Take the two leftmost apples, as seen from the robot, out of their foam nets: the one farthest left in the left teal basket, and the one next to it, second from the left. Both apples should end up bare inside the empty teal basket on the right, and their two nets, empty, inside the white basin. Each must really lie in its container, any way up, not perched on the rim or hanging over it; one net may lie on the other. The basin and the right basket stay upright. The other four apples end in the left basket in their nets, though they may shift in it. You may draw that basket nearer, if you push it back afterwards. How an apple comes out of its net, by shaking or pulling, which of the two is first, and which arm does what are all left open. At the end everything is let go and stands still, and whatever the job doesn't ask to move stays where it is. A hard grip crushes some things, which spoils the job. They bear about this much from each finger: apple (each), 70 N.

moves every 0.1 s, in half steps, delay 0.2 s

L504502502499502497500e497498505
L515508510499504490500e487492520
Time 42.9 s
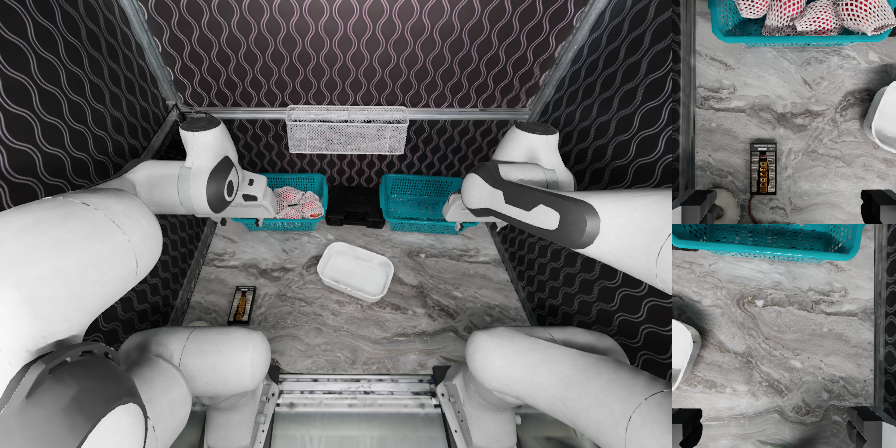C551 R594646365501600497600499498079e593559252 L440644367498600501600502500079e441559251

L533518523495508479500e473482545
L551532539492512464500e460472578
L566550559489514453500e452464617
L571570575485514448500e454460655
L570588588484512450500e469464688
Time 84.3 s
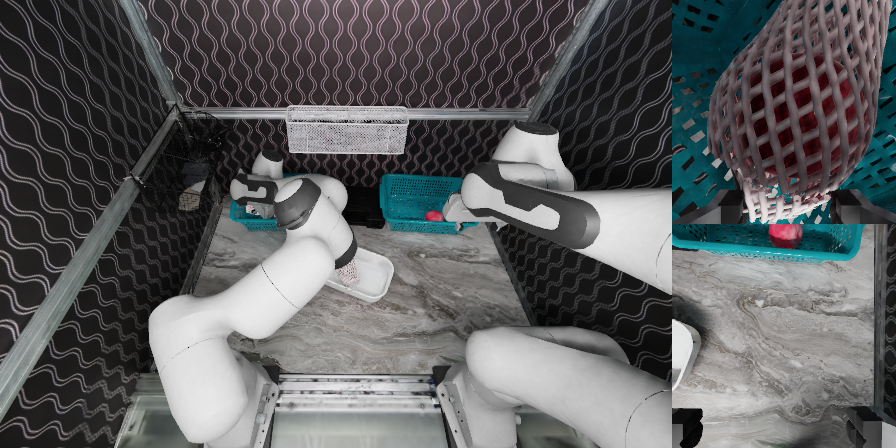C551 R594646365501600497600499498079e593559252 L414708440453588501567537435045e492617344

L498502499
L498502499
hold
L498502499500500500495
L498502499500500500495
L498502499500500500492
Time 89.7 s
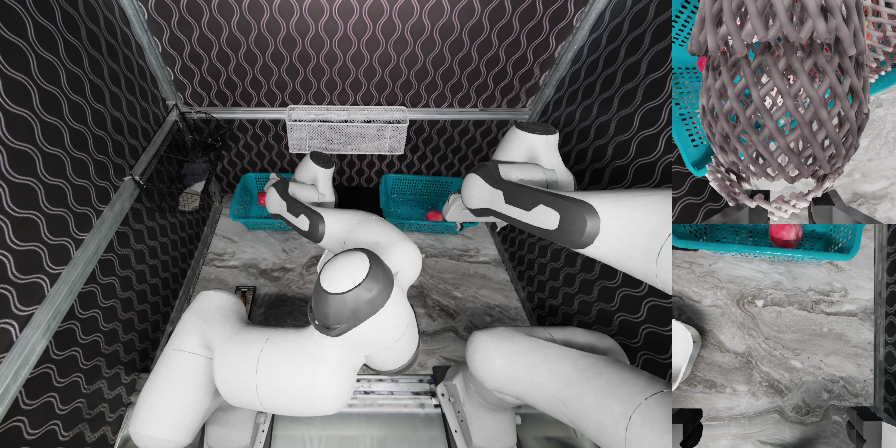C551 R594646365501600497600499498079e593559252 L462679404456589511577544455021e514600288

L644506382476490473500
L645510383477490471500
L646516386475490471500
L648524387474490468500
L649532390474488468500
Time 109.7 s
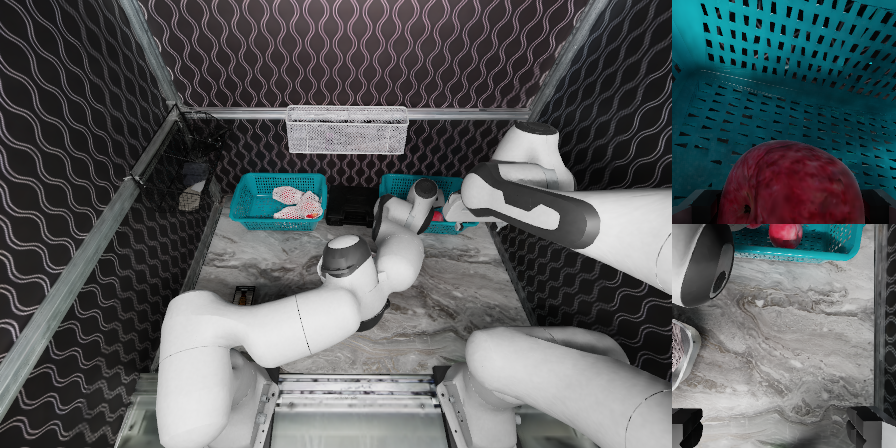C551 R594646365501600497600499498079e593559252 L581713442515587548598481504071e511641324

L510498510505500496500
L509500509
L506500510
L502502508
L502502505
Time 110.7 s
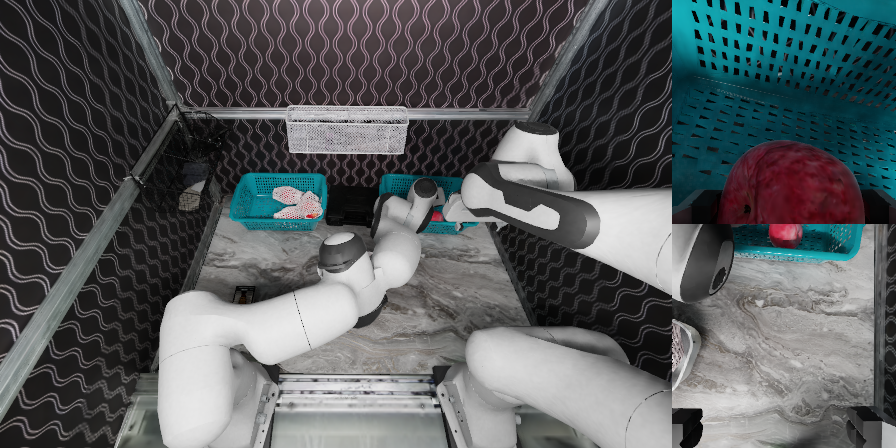C551 R594646365501600497600499498079e593559252 L582713444517585549598478504071e510642326

hold
hold
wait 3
L497498501502500501514
L497498501502500501508
L497498501499500502507
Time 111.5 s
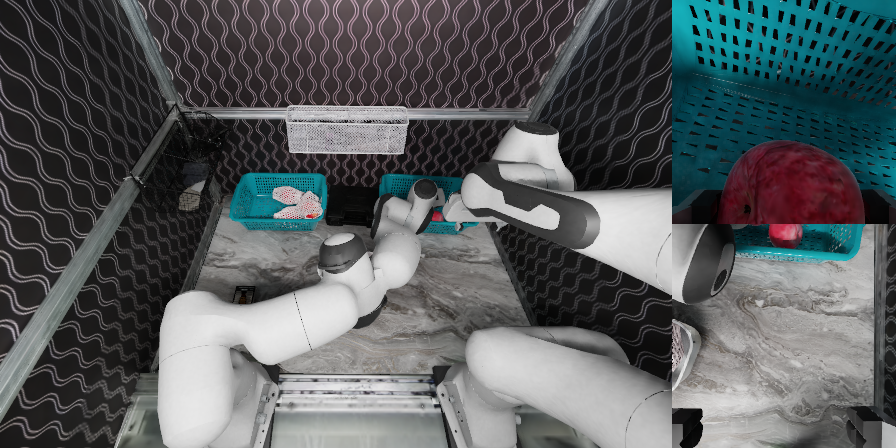C551 R594646365501600497600499498079e593559252 L582713444517585549598478503071e510642326

hold
L497504496
L498504495
L495486484
L490466472
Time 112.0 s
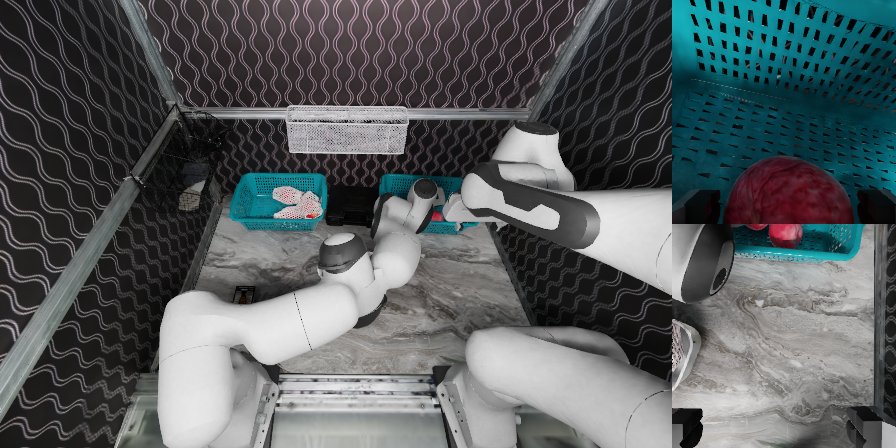C551 R594646365501600497600499498079e593559252 L582712444517585550598478503076e510642325

L482434458497502501500
L477406446495504497500
L463392434489508492500
L449394427481512485500
L438412425475514479500
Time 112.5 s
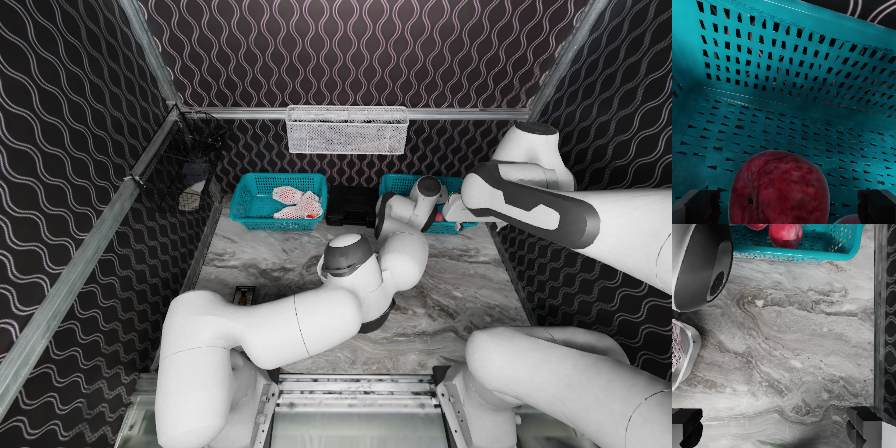C551 R594646365501600497600499498079e593559252 L582704441517584551598479503076e513634320

L435432423471518478500
L451462435476516482500
L469484444482512488500
L487498452489510492500
L498506462492508493500
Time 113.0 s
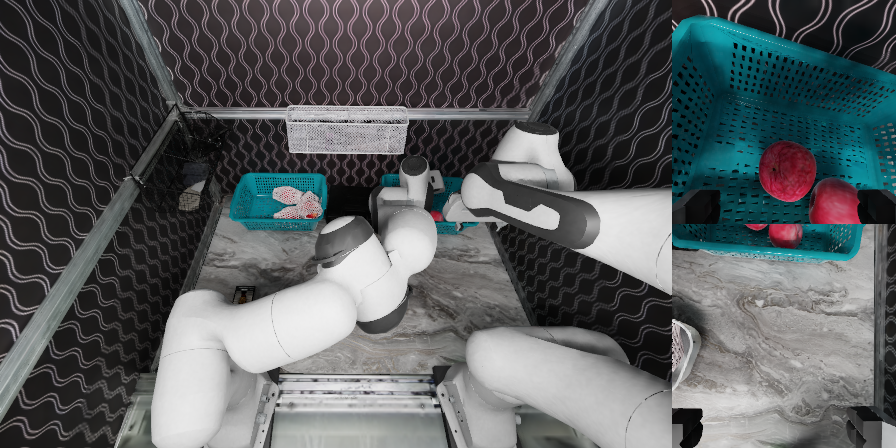C551 R594646365501600497600499498079e593559252 L574688435527587542595470500076e513613314

L501508469494506494500
L501506473496506495500
L500500479497506496500
L500496488
L500494496
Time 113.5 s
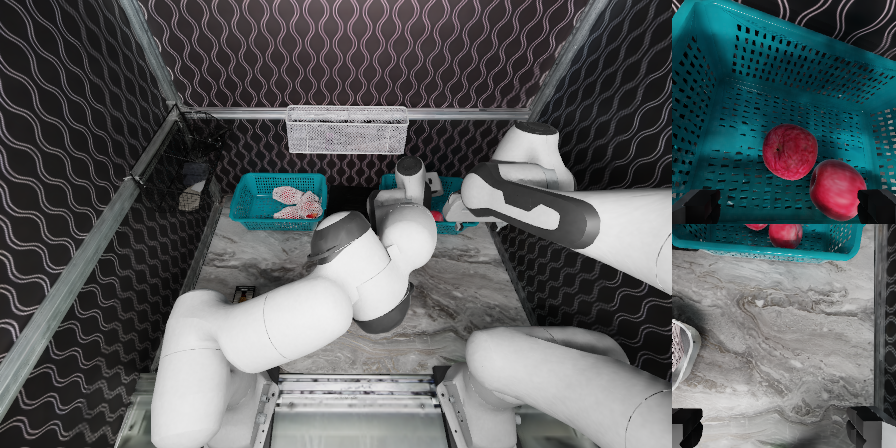C551 R594646365501600497600499498079e593559252 L573689431530588537595468500076e512608312

L500496500
hold
hold
L501504503
L501502503
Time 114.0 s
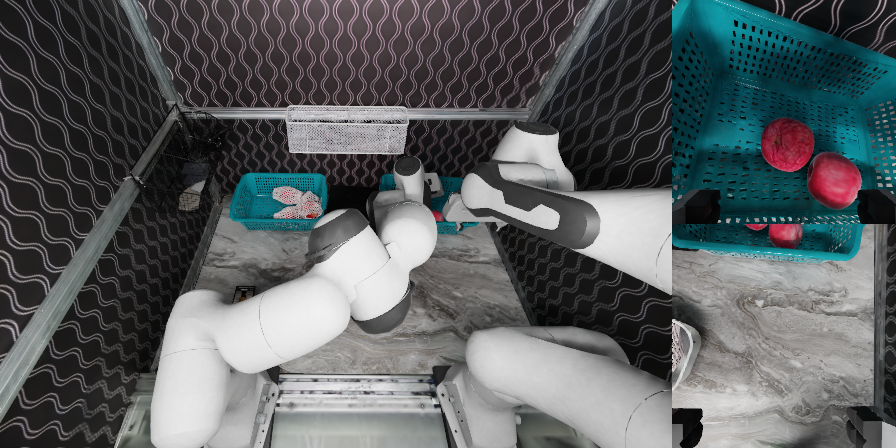C551 R594646365501600497600499498079e593559252 L573688429531588537594467498076e512606312

L501502503
L501502503
L501502503
L501502503
L501502503
L501502503
L501502503
L501502503
L501502503
L501502503
L501502503
hold
L503500504
L503498504
L503498504
L503498504
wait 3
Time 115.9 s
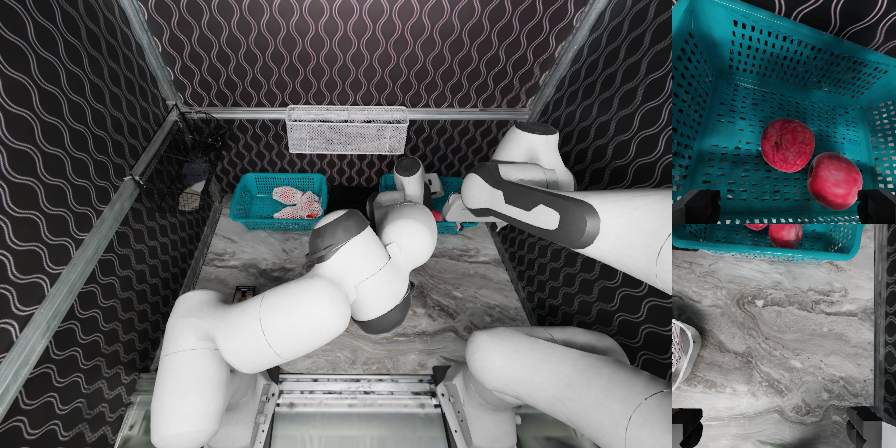C551 R594646365501600497600499498079e593559252 L573689429531587537594467498076e512607312

hold
hold
hold
hold
hold
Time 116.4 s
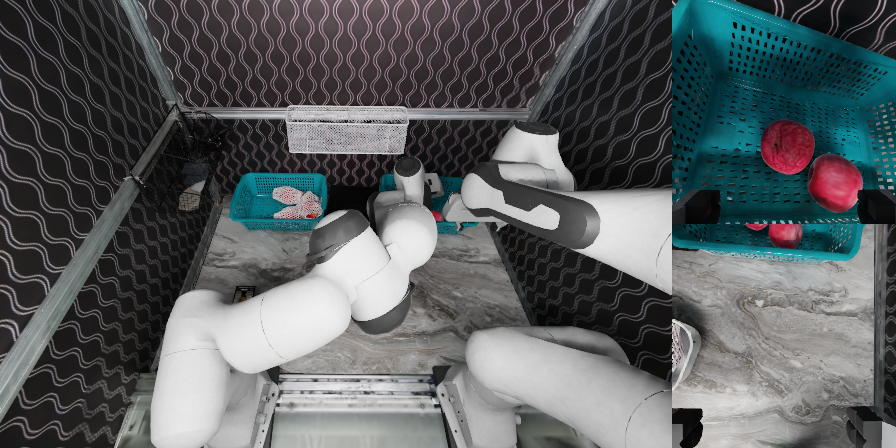C551 R594646365501600497600499498079e593559252 L573689430531587537595467497076e512607312

hold
hold
hold
hold
hold
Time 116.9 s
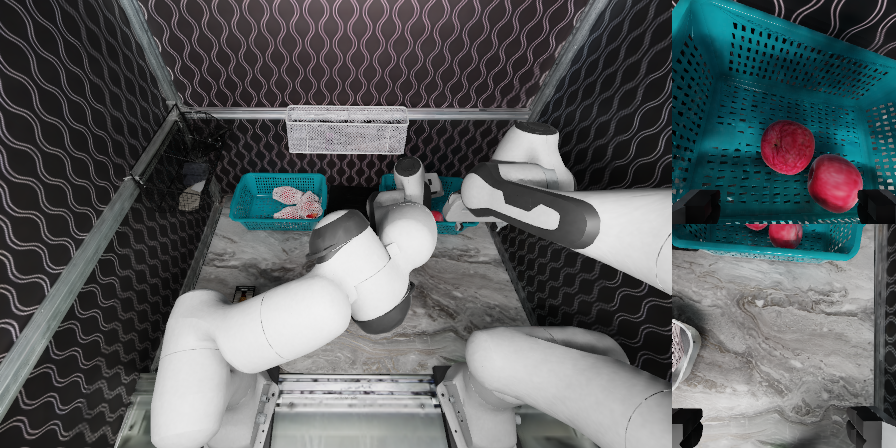C551 R594646365501600497600499498079e593559252 L573689430531587537594467497076e512607312

done
